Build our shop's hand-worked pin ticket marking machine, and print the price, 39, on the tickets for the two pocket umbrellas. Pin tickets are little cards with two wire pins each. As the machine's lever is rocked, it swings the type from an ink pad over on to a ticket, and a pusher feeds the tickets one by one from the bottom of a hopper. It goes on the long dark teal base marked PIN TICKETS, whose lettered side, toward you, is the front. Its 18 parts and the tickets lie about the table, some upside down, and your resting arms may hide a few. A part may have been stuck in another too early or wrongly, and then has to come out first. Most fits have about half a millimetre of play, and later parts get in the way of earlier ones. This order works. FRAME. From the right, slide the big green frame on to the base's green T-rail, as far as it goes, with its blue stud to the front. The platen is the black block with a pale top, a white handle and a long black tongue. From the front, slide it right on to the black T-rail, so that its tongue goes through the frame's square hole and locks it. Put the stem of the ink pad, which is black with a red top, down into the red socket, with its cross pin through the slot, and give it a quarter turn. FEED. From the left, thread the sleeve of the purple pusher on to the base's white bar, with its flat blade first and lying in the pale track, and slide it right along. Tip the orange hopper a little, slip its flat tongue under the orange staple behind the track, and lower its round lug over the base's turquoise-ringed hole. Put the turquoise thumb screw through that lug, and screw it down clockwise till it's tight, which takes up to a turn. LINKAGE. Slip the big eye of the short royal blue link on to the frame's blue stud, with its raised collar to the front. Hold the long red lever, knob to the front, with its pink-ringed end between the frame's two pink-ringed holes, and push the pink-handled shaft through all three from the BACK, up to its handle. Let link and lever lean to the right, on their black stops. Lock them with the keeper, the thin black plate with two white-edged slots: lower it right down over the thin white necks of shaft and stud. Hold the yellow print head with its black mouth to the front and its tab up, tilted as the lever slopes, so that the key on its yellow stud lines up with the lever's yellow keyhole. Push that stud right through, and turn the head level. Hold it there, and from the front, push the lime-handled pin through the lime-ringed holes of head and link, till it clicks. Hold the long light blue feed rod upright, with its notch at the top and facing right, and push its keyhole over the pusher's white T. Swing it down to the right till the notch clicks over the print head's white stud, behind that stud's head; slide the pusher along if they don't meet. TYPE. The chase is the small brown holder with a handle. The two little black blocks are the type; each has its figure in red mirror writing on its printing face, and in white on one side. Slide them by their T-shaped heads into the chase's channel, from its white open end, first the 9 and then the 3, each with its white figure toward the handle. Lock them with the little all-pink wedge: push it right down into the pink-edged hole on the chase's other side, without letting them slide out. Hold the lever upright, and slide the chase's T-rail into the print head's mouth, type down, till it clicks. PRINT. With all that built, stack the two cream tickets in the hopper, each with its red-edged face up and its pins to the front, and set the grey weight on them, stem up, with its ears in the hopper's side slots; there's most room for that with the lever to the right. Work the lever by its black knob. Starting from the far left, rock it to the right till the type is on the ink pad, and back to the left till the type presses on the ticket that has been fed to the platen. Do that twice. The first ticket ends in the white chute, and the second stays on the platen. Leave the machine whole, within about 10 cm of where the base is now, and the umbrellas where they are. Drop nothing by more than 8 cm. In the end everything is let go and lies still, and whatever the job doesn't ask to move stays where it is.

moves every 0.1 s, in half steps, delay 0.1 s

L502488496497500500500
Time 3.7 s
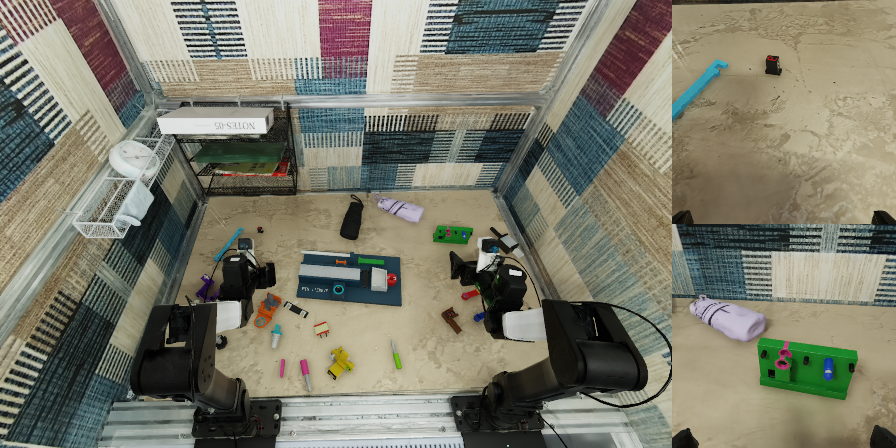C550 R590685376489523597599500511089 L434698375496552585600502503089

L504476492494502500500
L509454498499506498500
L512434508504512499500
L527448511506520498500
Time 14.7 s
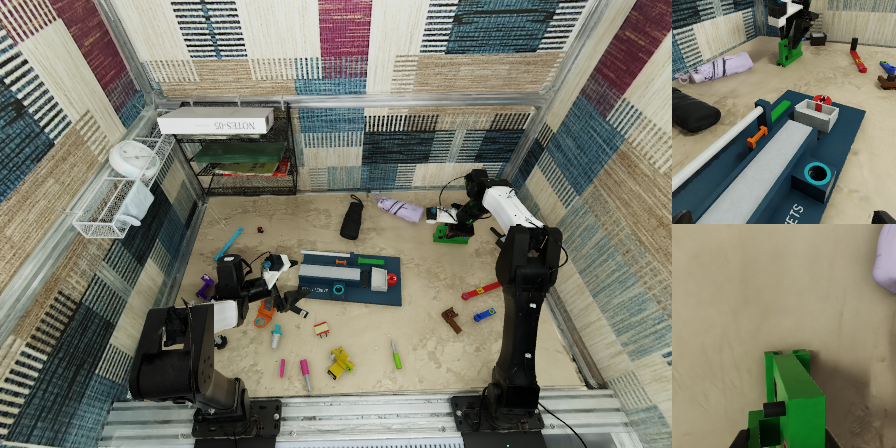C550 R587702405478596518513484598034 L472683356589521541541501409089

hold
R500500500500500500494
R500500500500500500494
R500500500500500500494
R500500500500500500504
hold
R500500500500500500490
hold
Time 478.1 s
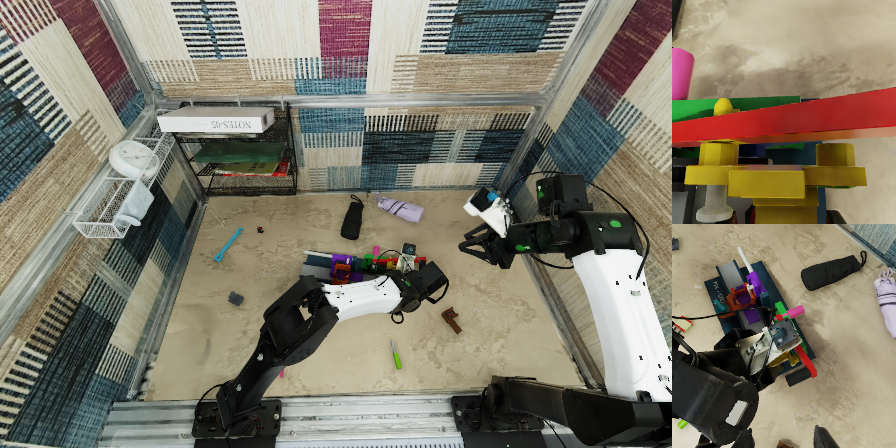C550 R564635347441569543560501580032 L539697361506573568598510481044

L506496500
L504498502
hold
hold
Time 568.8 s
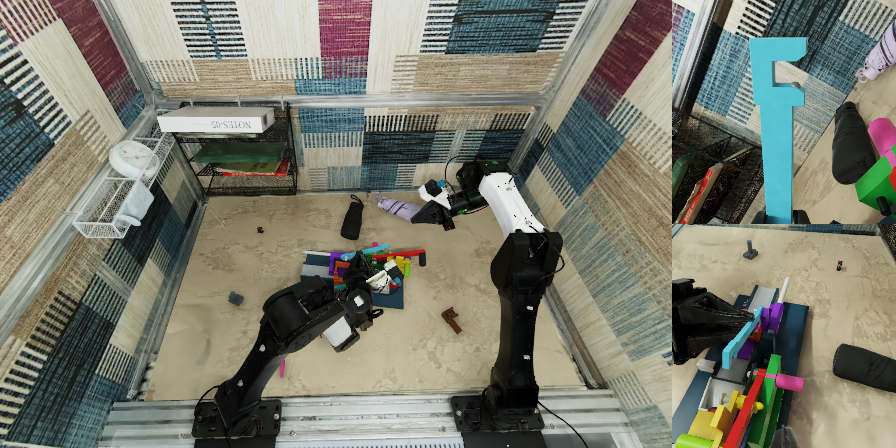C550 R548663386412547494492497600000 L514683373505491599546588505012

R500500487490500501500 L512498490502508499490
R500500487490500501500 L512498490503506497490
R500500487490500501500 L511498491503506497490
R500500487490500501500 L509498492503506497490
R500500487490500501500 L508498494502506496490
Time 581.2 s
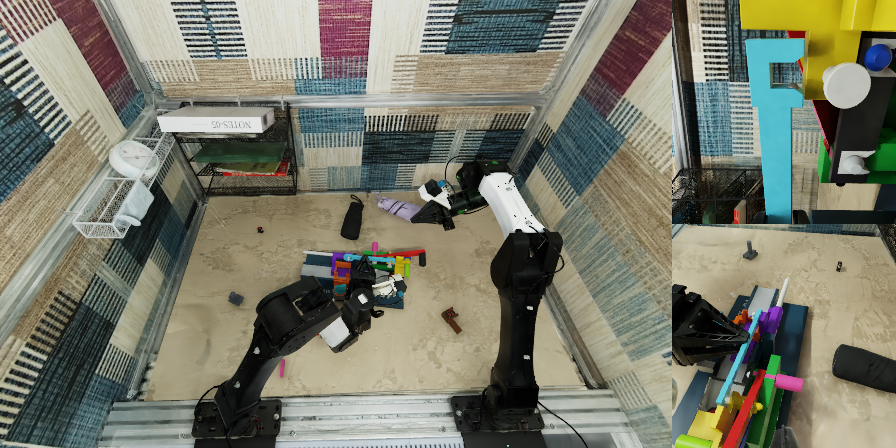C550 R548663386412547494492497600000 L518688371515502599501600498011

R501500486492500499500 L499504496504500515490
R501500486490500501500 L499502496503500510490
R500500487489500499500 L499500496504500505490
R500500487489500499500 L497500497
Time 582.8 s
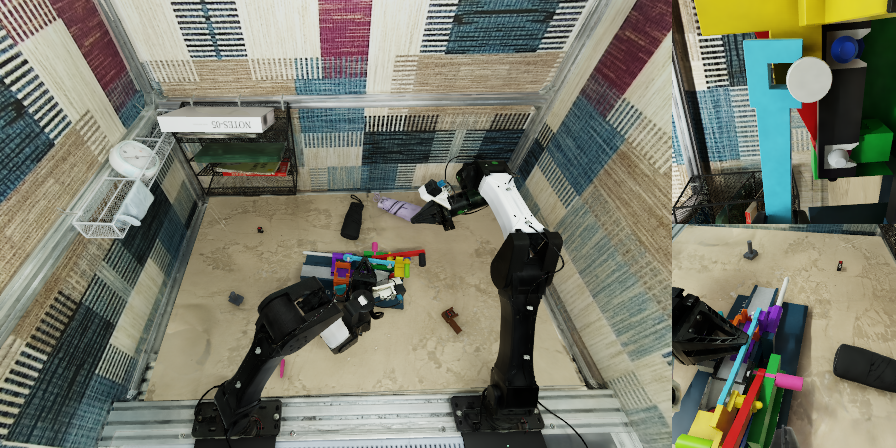C550 R548663386412547494492498600000 L517689371515502599493600499011

R500498487492500499500 L499504498498500501490
R500498487492500499500 L497508497497500503490
R501498489492500499500 L497514497495498504490
R501498489492500499500 L496518498494498505490
R501498489492500499500 L496522498494498508490
R501498489492500499500 L495528497492498509490
R500498487492500499500 L495532497491498511490
R500498487492500499500 L495538497488496513490
R501498489492500499500 L492542496486496514490
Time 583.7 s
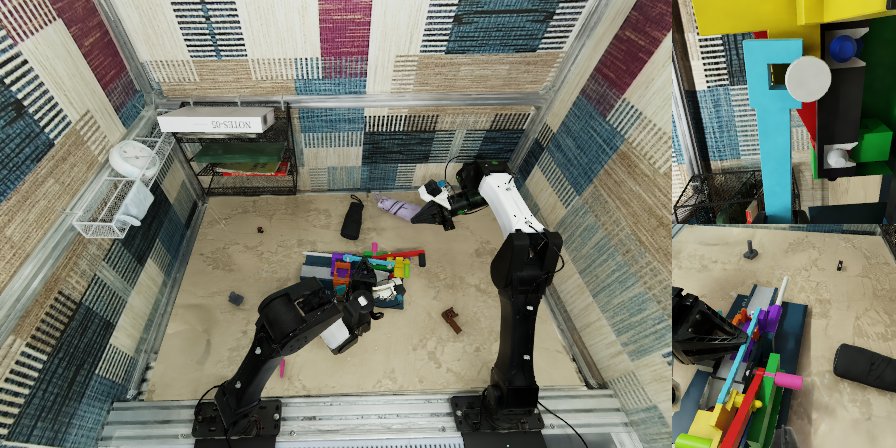C550 R548663386412547494492498600000 L517689371515502599493600499011

R501498489492500499500 L492546496487496516490
R500498487492500499500 L493548495486496517490
R500496487490500501500 L493548495486498517490
R501496489490500501500 L495548497486498517490
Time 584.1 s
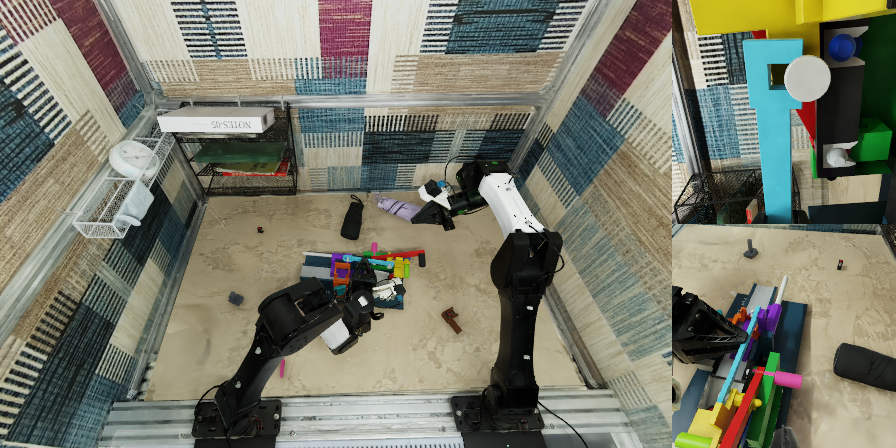C550 R548663386412548494492498600000 L517689370514502599492600499011

R501496489490500501500 L495548497486498517490
R500496487490500501500 L495548497486498517490
R500496487490500501500 L495548497486498517490
R500498487490500501500 L495548497486498517490
R500498487490500501500 L495548497486498517490
R500498487490500501500 L495548497486498517490
R500498487490500501500 L495548497486498517490
R500498487490500501500 L495548497486498517490
R500500487490500501500 L495548497486498517490
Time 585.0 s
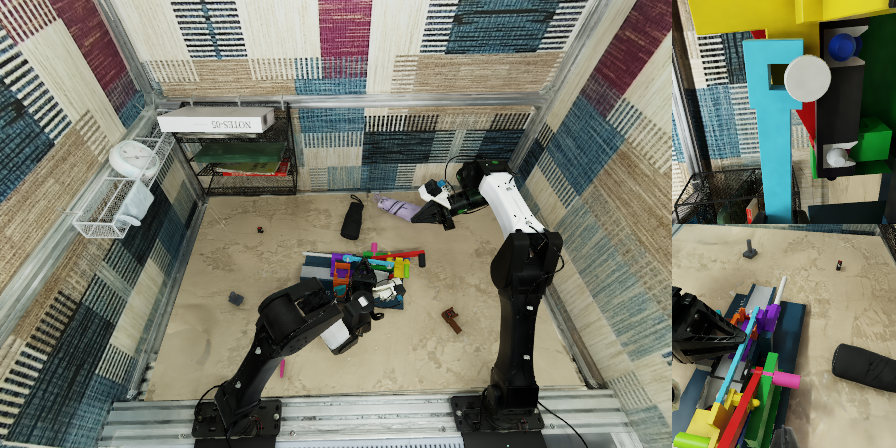C550 R548663386412548494492497600000 L517689370514502599492600499011

R498500486490500501500 L495548497486498517490
R500500487490500501500 L495548497486498517490
R501500486490500501500 L500500500500500500490
R501500486490500501500
R498500486490500501500
R498500486490500501500
R500500487490500501500 L500502500500500500514
R501500486490500501500 L500502500500500500513
R500500487490500501500 L500504500498500501511
R500500487490500501500 L510528502491508508500
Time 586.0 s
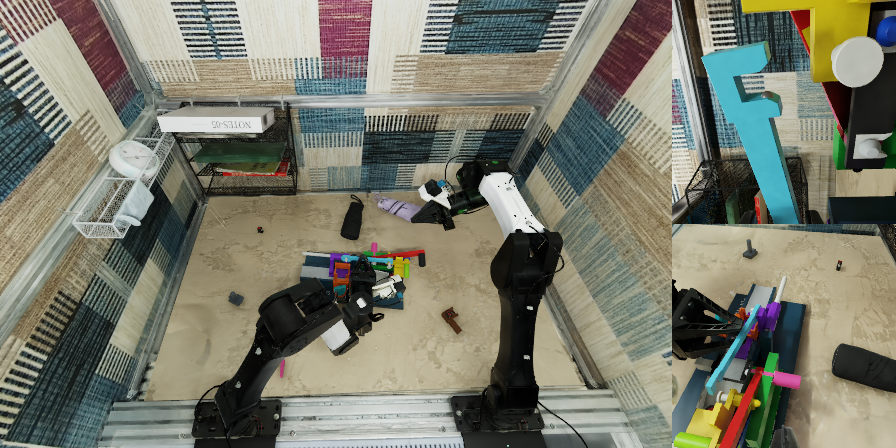C550 R548663386412548494492497600000 L515684370509496600497600504023

R500500487490500501500 L515538503486510512500
R500498487490500501500 L514538504486510512500
R500498487490500501500 L514538501486510512500
R500498487490500501500 L514534501489508512500
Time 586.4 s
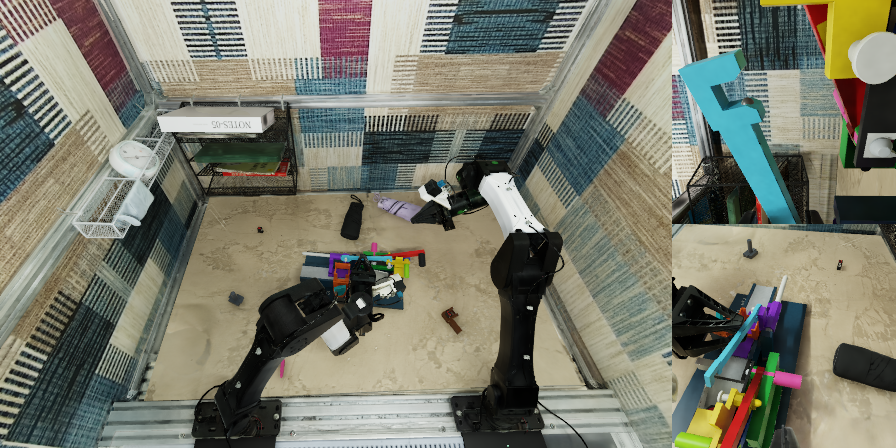C550 R548663386412548494492497600000 L516685370511497599497600503023

R500498487490500501500 L510530499489506512500
R500498487490500501500 L506524500492504509500
R500498487490500501500 L503518500494502508500
R500498487490500501500 L500510500497500505500
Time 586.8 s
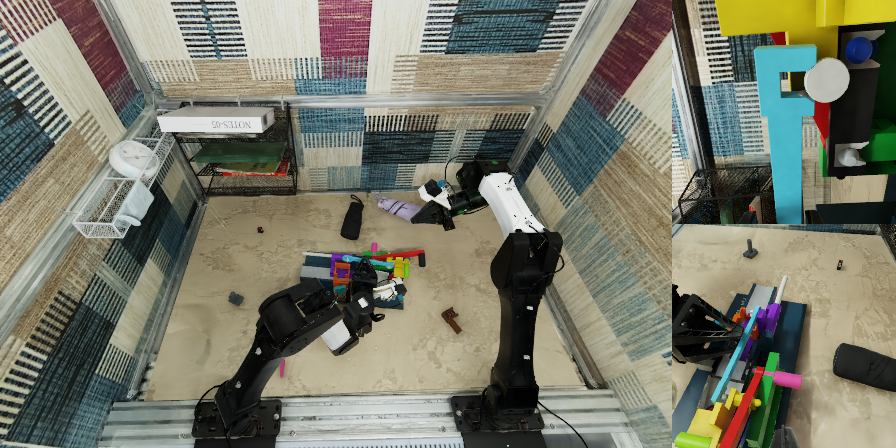C550 R548663386412548494492497600000 L517688370514501599494600500023

R500498487490500501500 L498506501
R500498487490500501500
R500498487490500501500
R500498487492500499500
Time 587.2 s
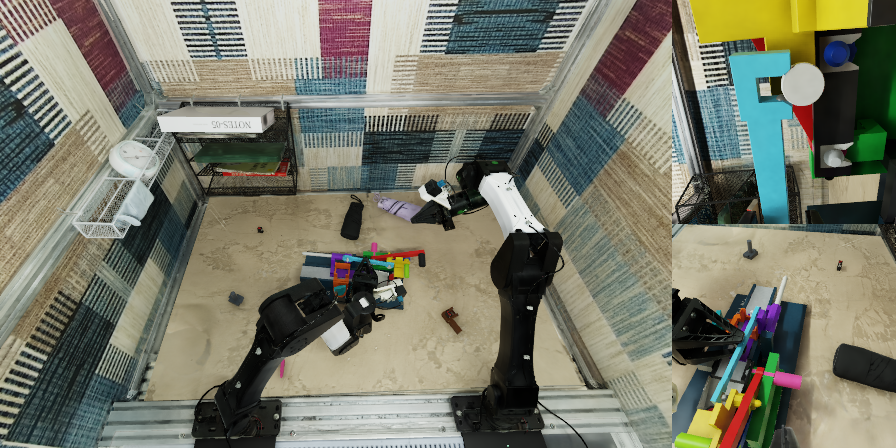C550 R548663386412547494492497600000 L518689370514503599492600499023

R500498487492500499500
R500498487492500499500
R501498486492500499500
R502498487492500499500 L493498482
R500498487492500499500 L487498466500498497500
R500498487492500499500 L484494450
R500498487492500499500 L487486441502500496500
R495512494492500494509 L497462456505502488500
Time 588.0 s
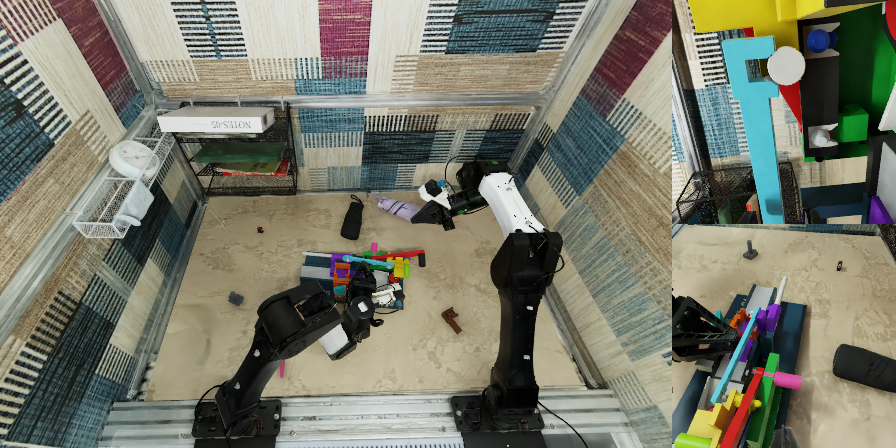C550 R548663386412547494492497600000 L516690364515504599490599498023

R489524499495498488509 L501444476507504481500
R479528491491498477510 L500424497507506471500
R469534482489496468506 L501414507504512465500
R470530483491496471500 L501436507501512470500
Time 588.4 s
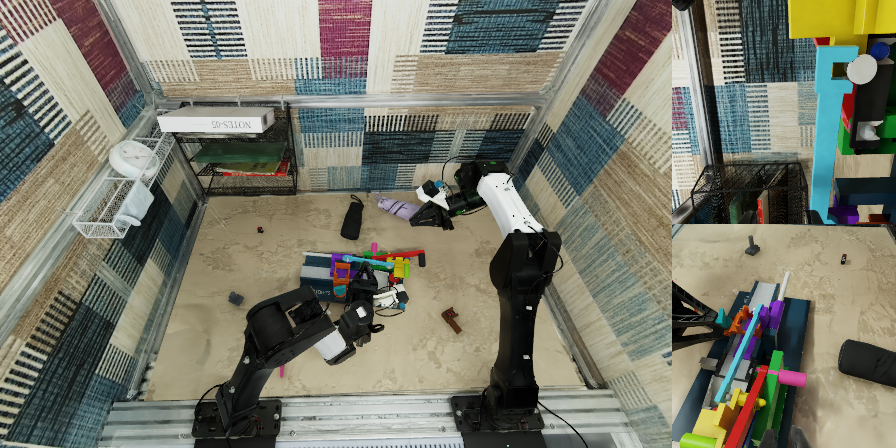C550 R546665384415552490491503600012 L517678362517497598503600502023

R472528479493498464506 L496450514494520471500
R475524479495502457505 L490464522487524472500
R475518477499504449508 L484472524477530470500
R472510479504506446506 L483478520472532466500
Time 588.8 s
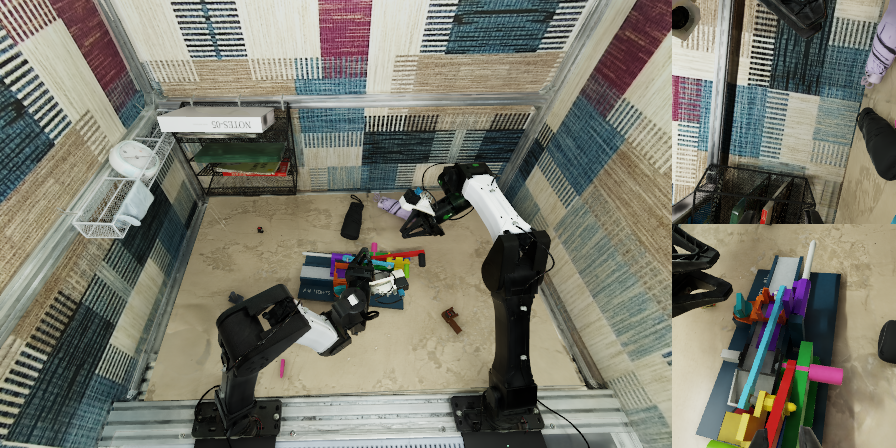C550 R540671378426564481490518598020 L514665366524494597521598501023

R481506490512512443509 L485498507466536469500
R493510504516518442506 L486518499461536470500
R493510514521524441500 L485530492457536474500
R488506520529526441500 L483532486455534472500
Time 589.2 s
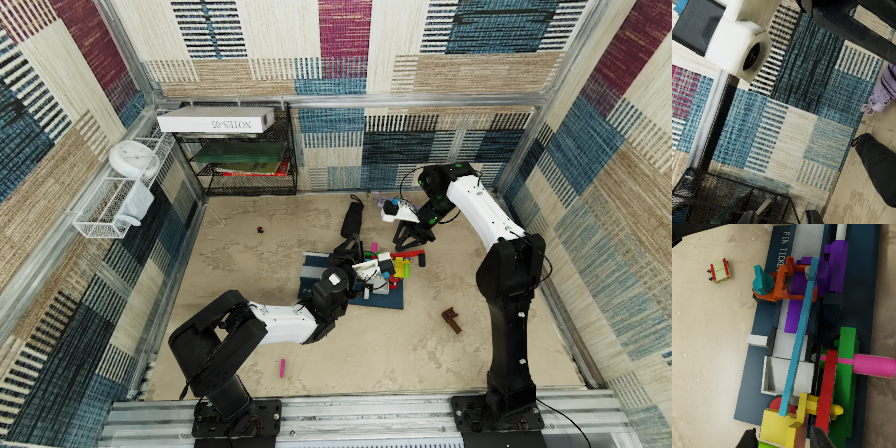C550 R536672370446581477498526597028 L509658368536499593538591486023

R482500525534524450500 L482530479454532471500
R479490534540522458500 L480532473451530470500
R480484548545520473500 L479536466449528470500
R482482557546518480500 L478540461447526471500
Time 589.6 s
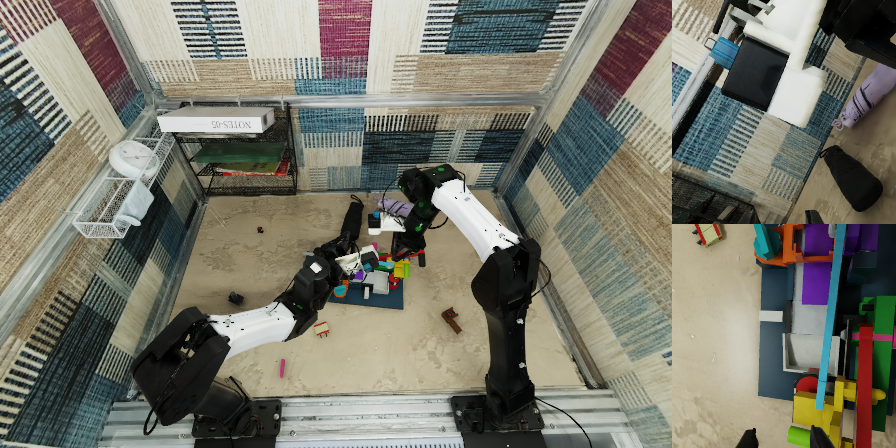C550 R534673363468592479510525596028 L503655367548507588550580466023

R482482562546514490500 L477544457447524471500
R476480568546510495500 L477548454446522473500
R476480570544506502500 L477550448443520473500
R473478573543504508500 L478546446443520473500
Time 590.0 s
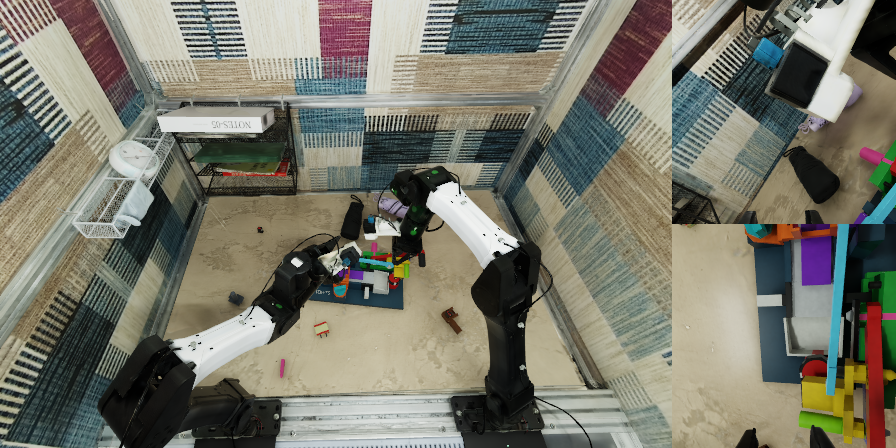C550 R535674361477596482516522596028 L498655362557516581558562447023

R474478574543504511500 L478546443443518473500
R473476573543502511500 L478548440443518473500
R473476573543502511500 L480552439441516474500
R473476573542500512500 L480552436441514474500
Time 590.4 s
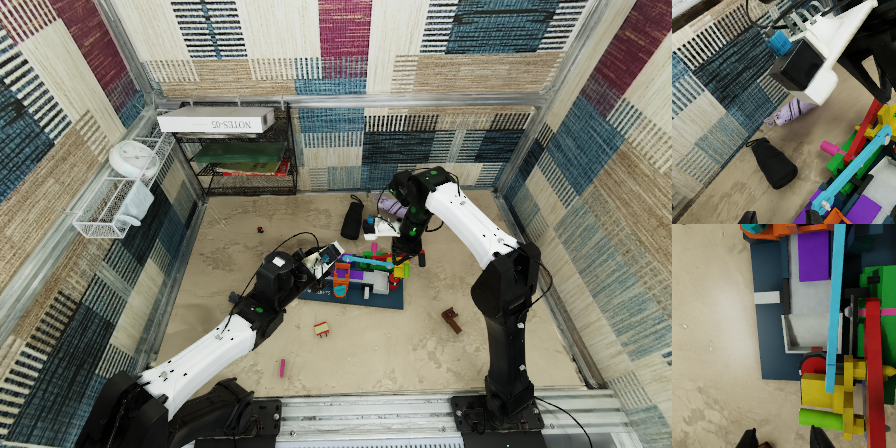C550 R535674362478596484518520596028 L493655355564522573562540433023

R470478570540500513500 L482556439441512477500
R471482564534500513500 L485562442442510478500
R471488559532500513500 L487572453446508486500
R474494550525500511500 L490580464450506490500
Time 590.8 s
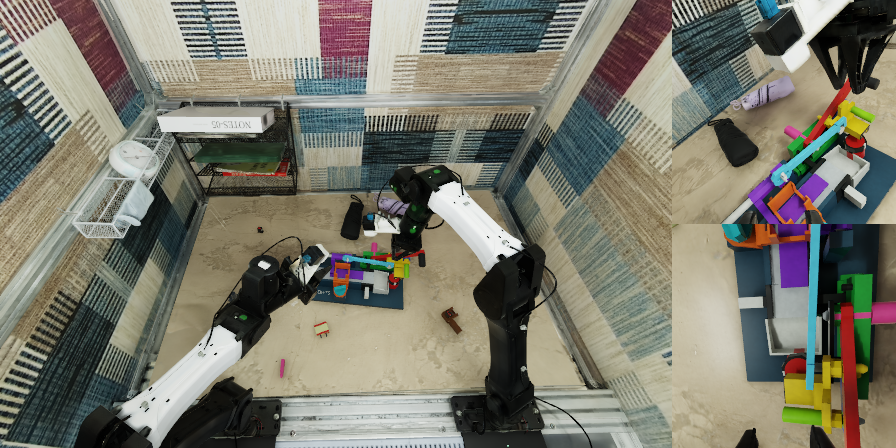C550 R534672365476597492517512598028 L489659349570529565564517425023

R479494544519500510500 L495566473462506495500
R483496533515500508500 L500562482470506499500
R487498524511500507500 L502556487476504502500
R491498518507500505500 L502558493478504505500
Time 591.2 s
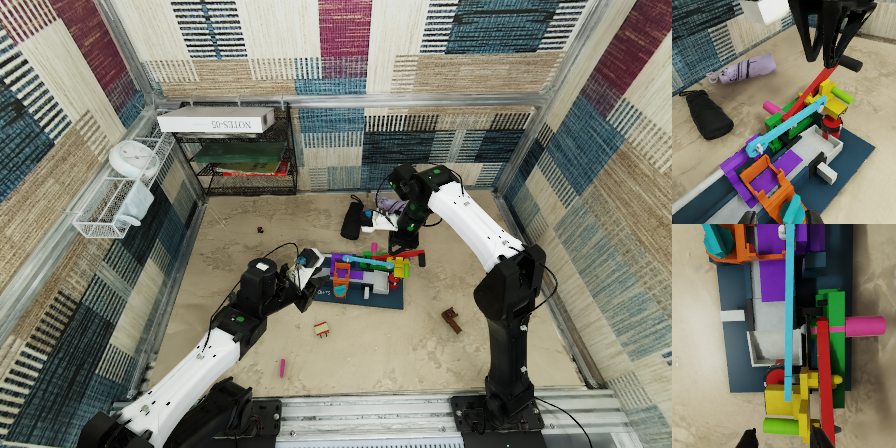C550 R532671369474596499517506598028 L488664347571536560563505422023

R495500510 L502556493481502506500
L501552492483502504500
L499546493485502504500
L500544494485502504500
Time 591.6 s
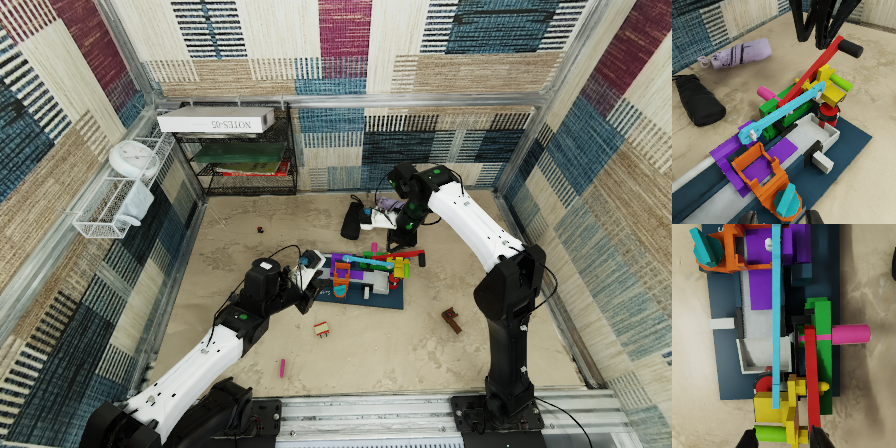C550 R532671370473596501517504598028 L488669347571540558563502422023

L500546494485502504500
L499544493485502504500
L501538492487502503500
L501534492490502503500
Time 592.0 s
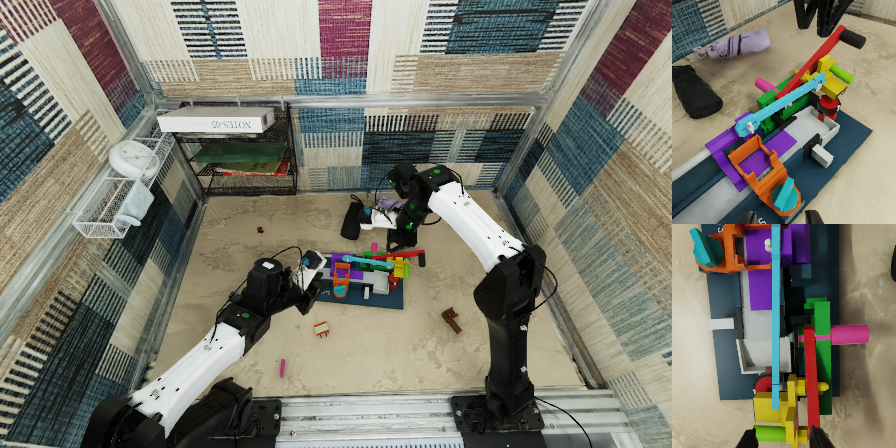C550 R532671370473596501517504598028 L488671347570542557563501422023

L501532492490502503500
L499530493490504503500
L499530493490502503500
L501530492491502502500
L499524493493502501500
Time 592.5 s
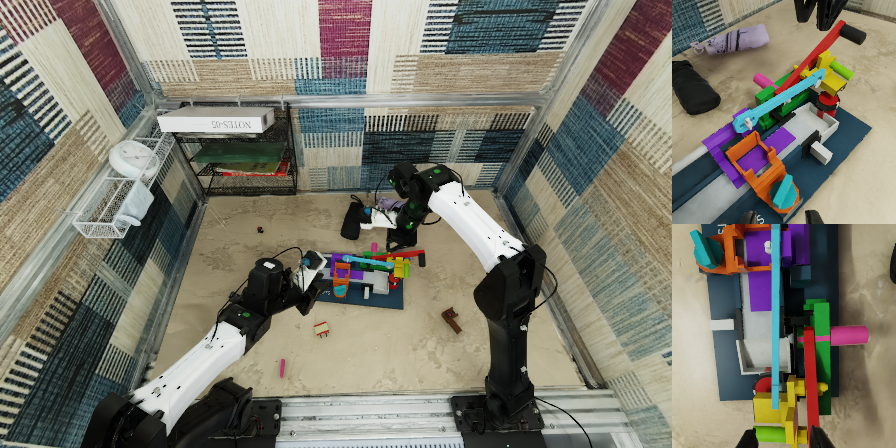C550 R532671370472596501517504599028 L488673346570544556563500422023

L500516494
hold
hold
hold
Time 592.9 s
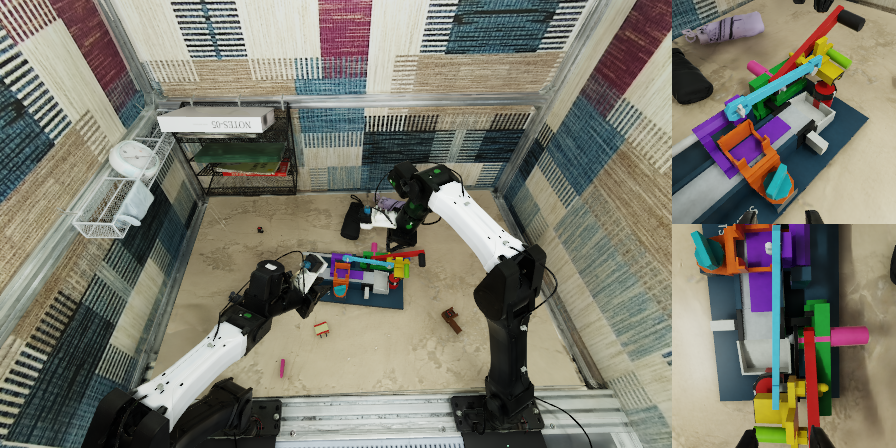C550 R531671370472596501517504599028 L489675346570546554562498421023

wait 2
R493522504501500502500
R485540507504500502500
R486558502
R483556496503500500500
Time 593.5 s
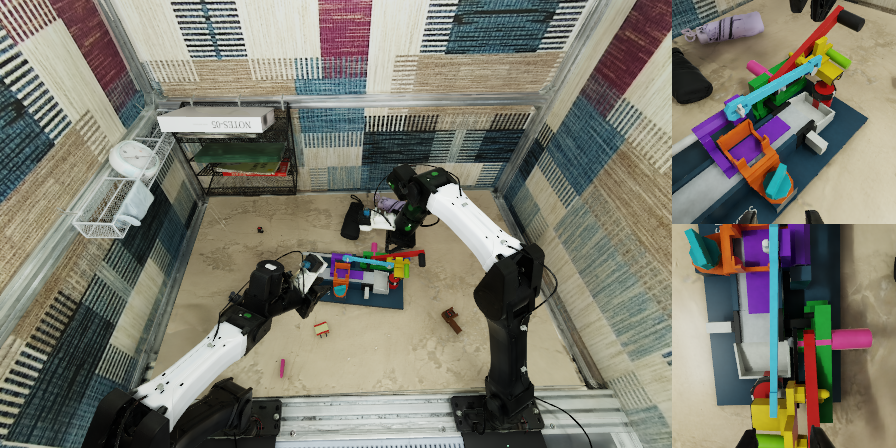C550 R531677371473596499517506598028 L488675346570546554562498422023

R483542496
R483528499508500504500
R489510499508502504500
R490504498508502504500
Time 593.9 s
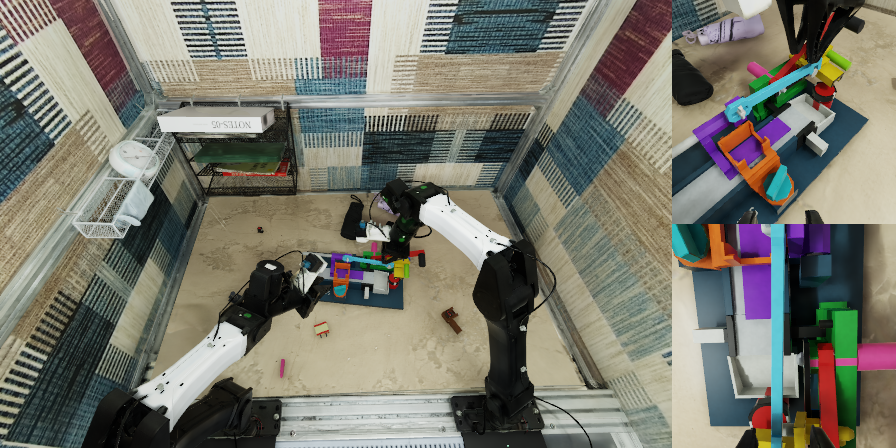C550 R529686370473596497517507598028 L489675346571545555562498422023

R492500496507500502500
R494502492
R494502492
R495500491
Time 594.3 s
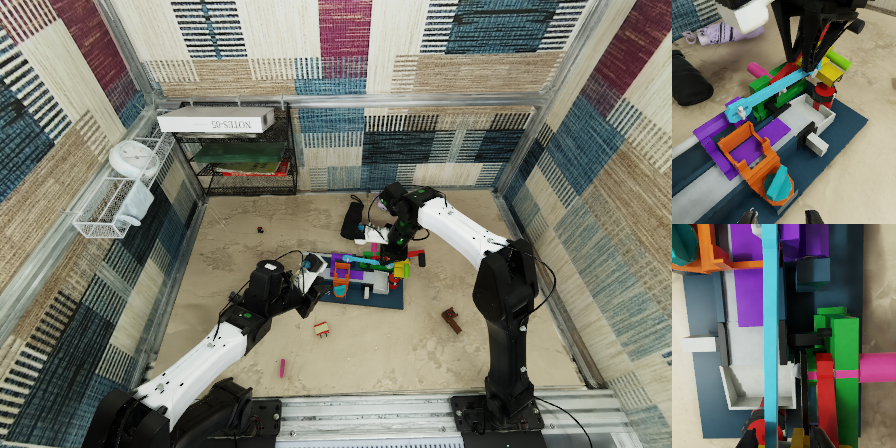C550 R529688370473596499517506598028 L489675346571545555562498422023

R497500490
R497502490
R498502488503500500500
R498496488
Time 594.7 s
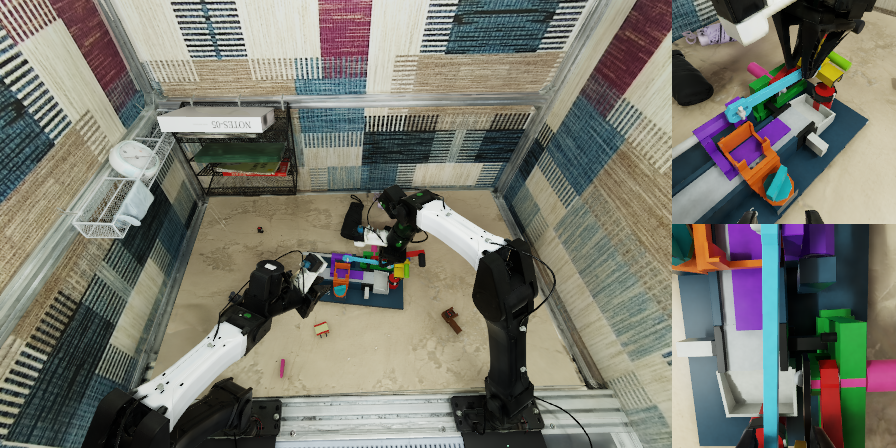C550 R528690370473596498517507598028 L489675346571545555562498422023

R498490491
R498488491
R499488490
R498490488503500500495
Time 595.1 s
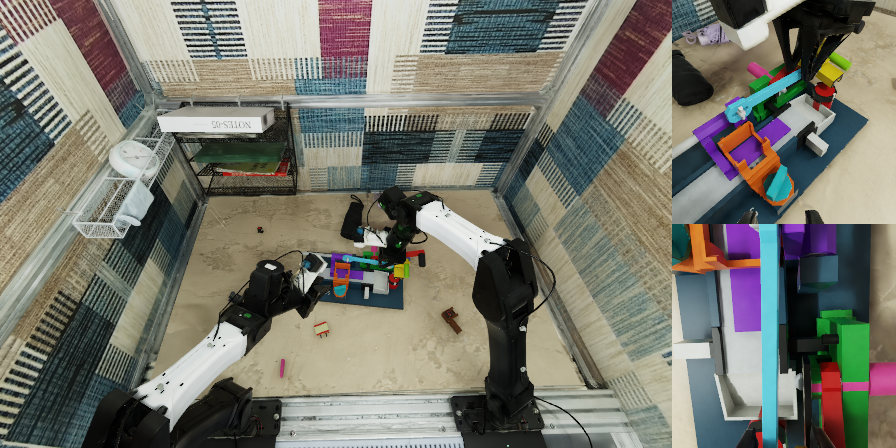C550 R528691370472596499517506598028 L489675346571545555562498422023

R499488490503500500495
R499488496503500500494
R501492502502500499494
R503500503502500499494
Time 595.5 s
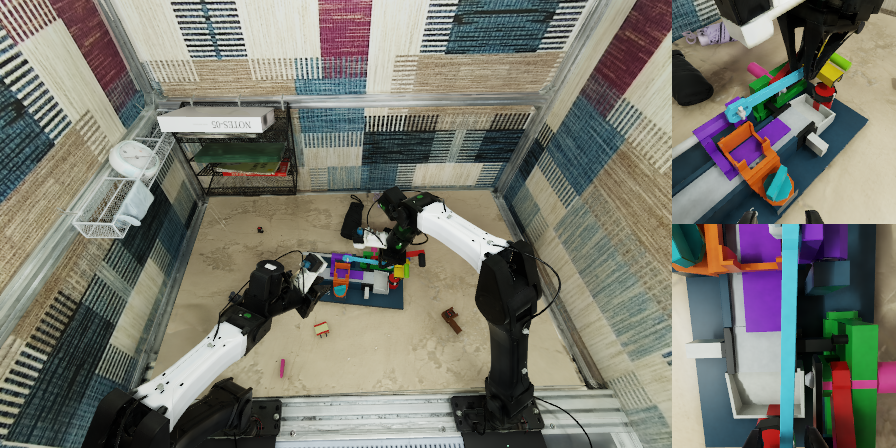C550 R528689368472596499516505599020 L489675346571545555562498422023

R504502502500500497494
R503502500500500497494
R501502502499500498494
R501502502499500498495
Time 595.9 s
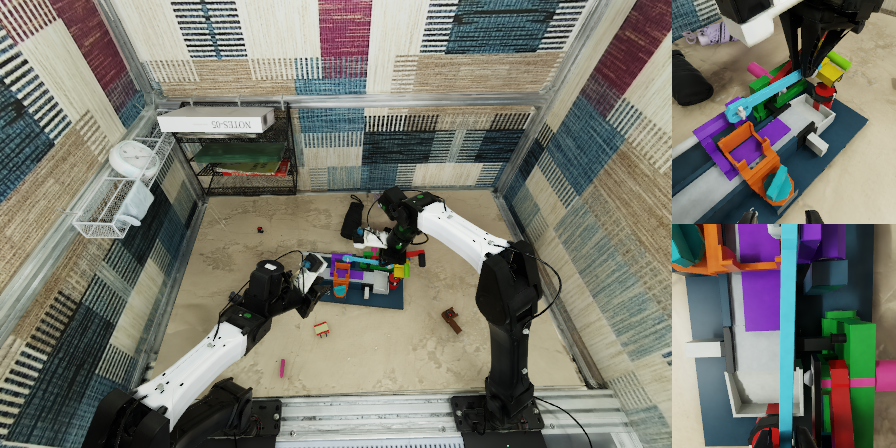C550 R528689369472596500516505599012 L489675346571545555562498422023

hold
hold
hold
hold
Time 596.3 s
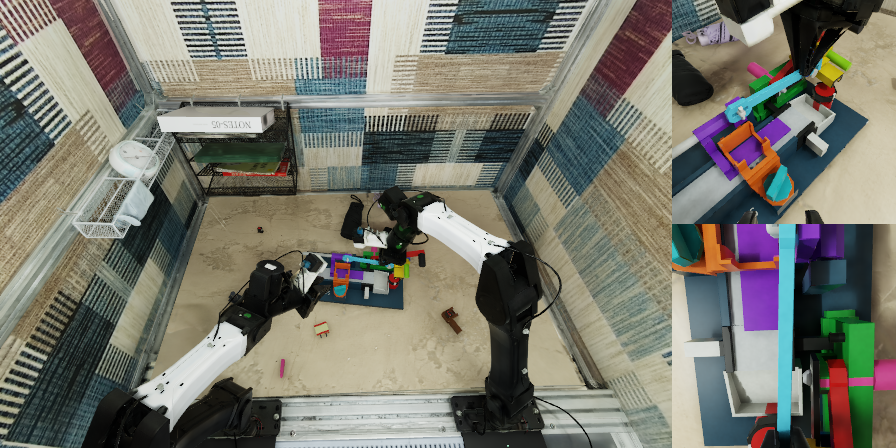C550 R528689369472596500516505599008 L489675346571545555562498422023

hold
R500506500
R502506499
R502506499
R500506500
R500506500
R500506500500500500495
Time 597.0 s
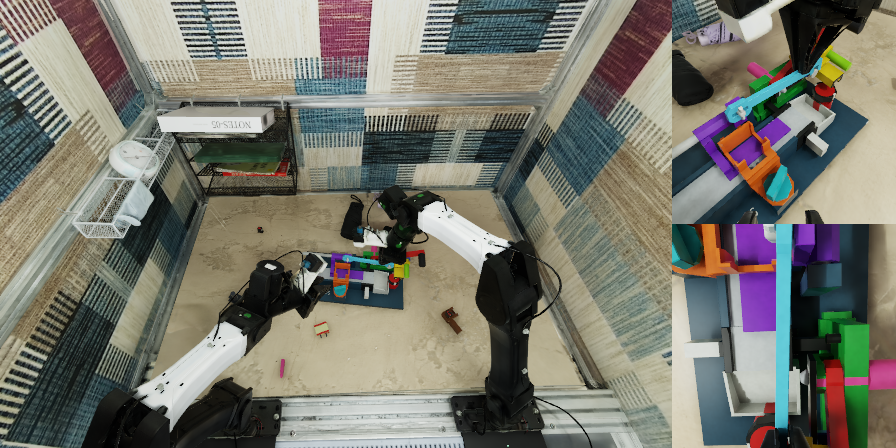C550 R528688369472596500516504599008 L489675346571545555562498422023

R500506500500500500495
R500504500500500500495
R502504499
R502504499
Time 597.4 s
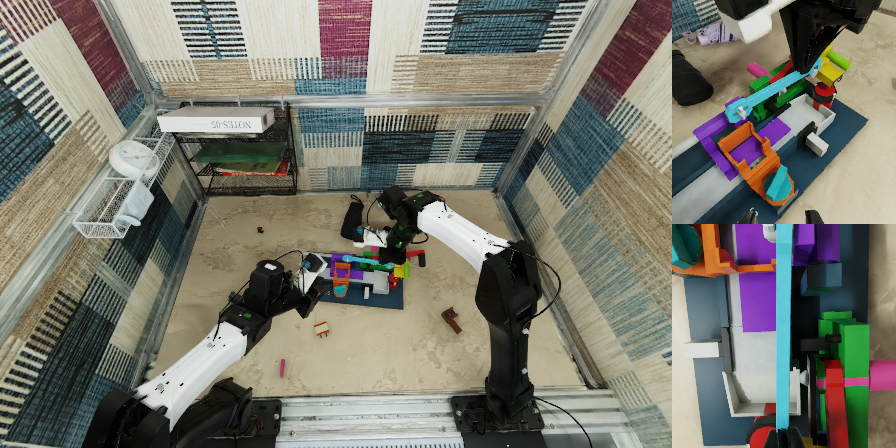C550 R528688369472596500516504599005 L489675346571545555562498422023

R500504497499500498507
R502504496
R502504499
R502504499
R502504499
R502504499
R502504499
R502504499
R502504499
R502504499
R502504499
R502504499
R502504499
R501504504504498499490
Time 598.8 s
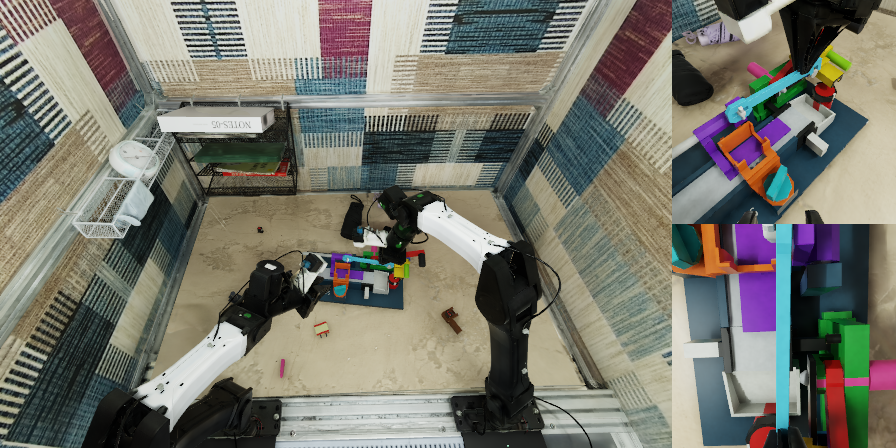C550 R528688369472596500516504599005 L489675346571545555562498422023

R499502508510494499495
R502502506513492500496
R502502506513490500496
R502502506513490500496
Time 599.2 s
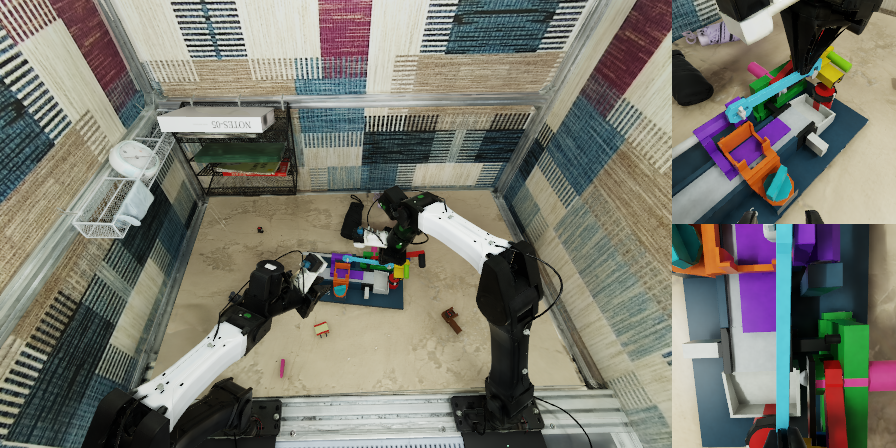C550 R528689369471596502516503599005 L489675346571545555562498422023

R501502507509492498496
R501502507509492498496
R502502506509492498496
R502502506509492498496
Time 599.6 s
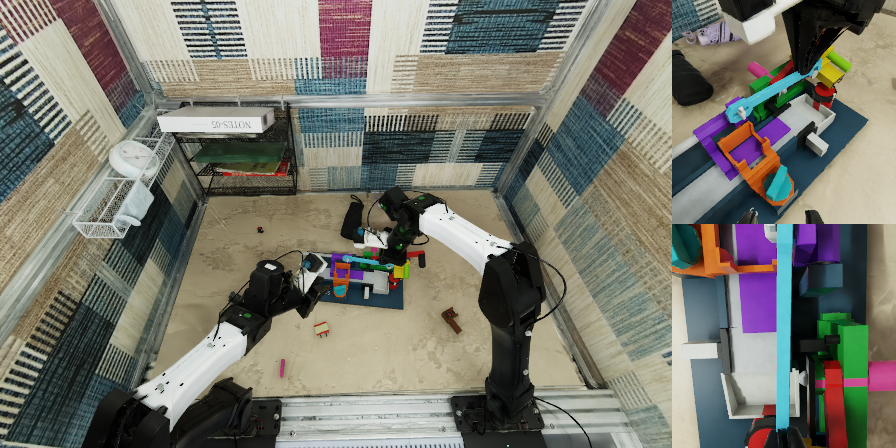C550 R528689369471596502516502599005 L489675346571545555562498422023

R502502506509492498496
R502502506506492498496
R502502506506492498496
R502502506506492498496
R501502507506492498496
R502502506506492498496
R502502506506492498496
R502502506506492498496
R501498507509492495496
R502496509509492492496
R502496509509492492496
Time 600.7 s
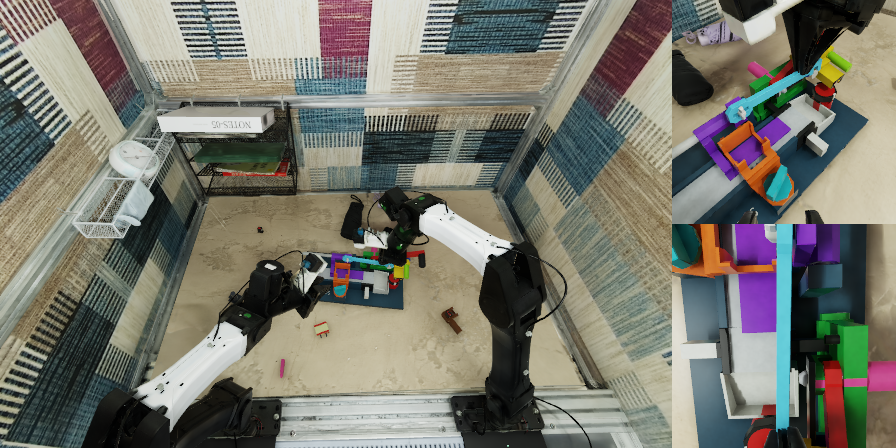C550 R528689369472596503515501599005 L489675346571545555562498422023

R502496509508492494496
R502498509506494495496
R501498507506496495496
R499496508505496496495
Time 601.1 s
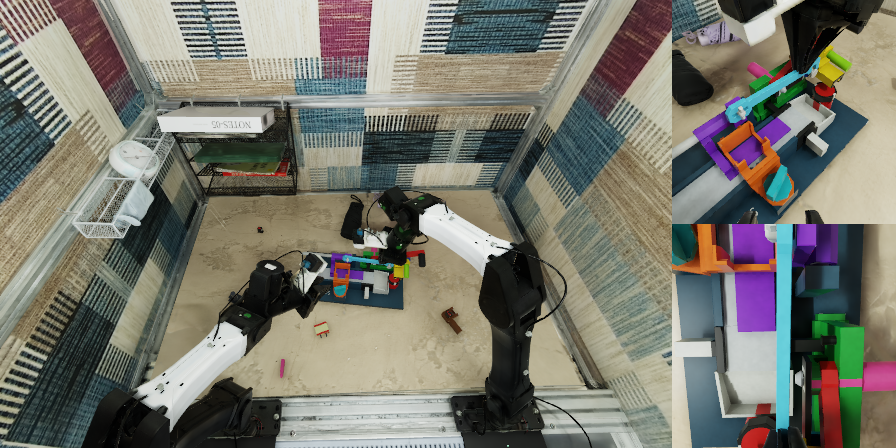C550 R528689370472596505513499599005 L489675346571545555562498422023

R501496507505498496495
R500498506
R501498504
hold
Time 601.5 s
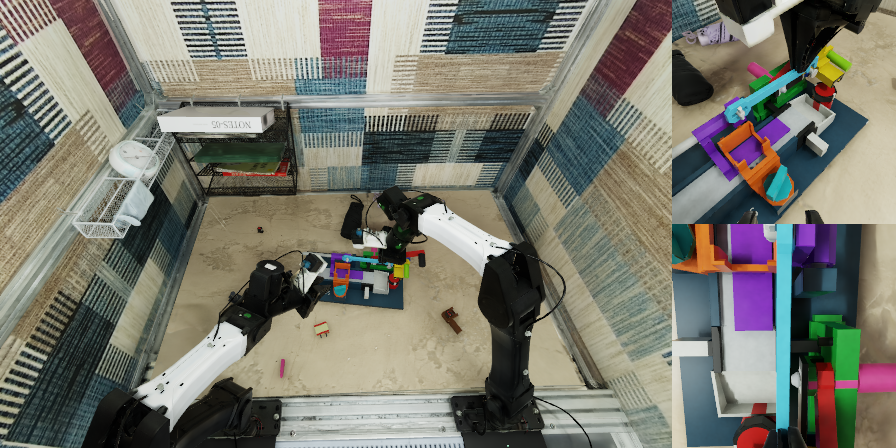C550 R528688370474596506512497599005 L489675346571545555562498422023

hold
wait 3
R500506500500500503495
R500512500499500508495
R502518499498500510495
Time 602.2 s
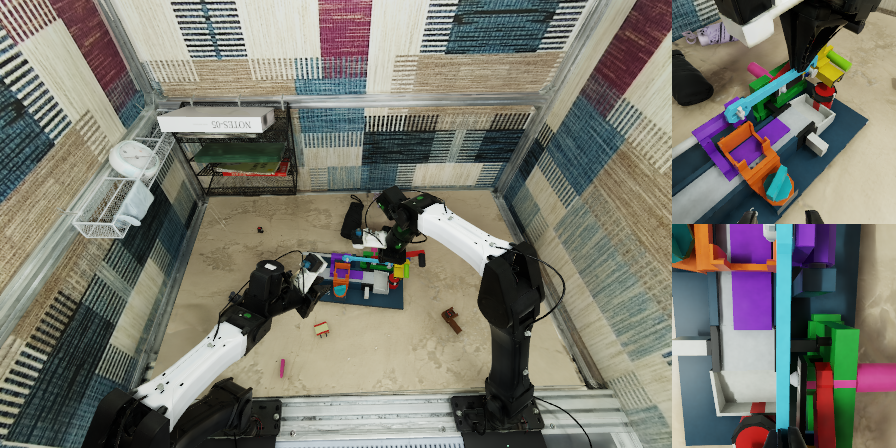C550 R527688370474596506511497599005 L489675346571545555562498422023

R503522495496500511495
R504522492496500511495
R502526490496500511495
R504528489496498511495
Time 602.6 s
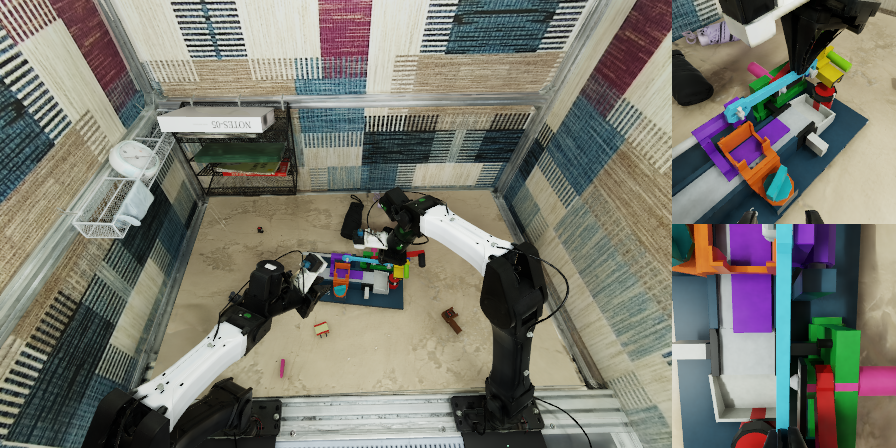C550 R528690370469595506512498599005 L488675346571545555562498422023

R505530488496498508495
R508526488495500504495
R505526488
R505526488494498502495
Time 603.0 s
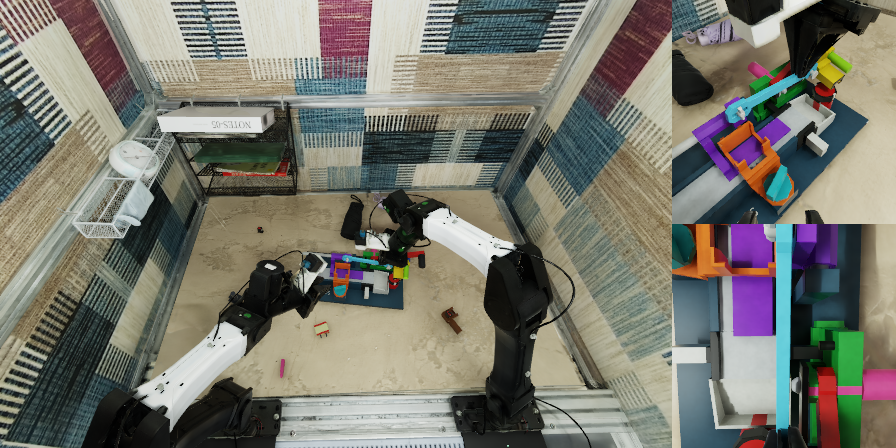C550 R528690370467594506512498599005 L488675346571545555562498422023

R505524488494498502495
R505526488494498502495
R507526489493498501495
R507526489493498501495
R507526489493498501495
R507526489493500501495
R507526489493500501495
R507526489493500501495
R507526489493498501495
R507526489493498501495
R507526489493500501495
R502514493496500501495
R497502497497500500495
R497502497497500500518
R500502497497500500518
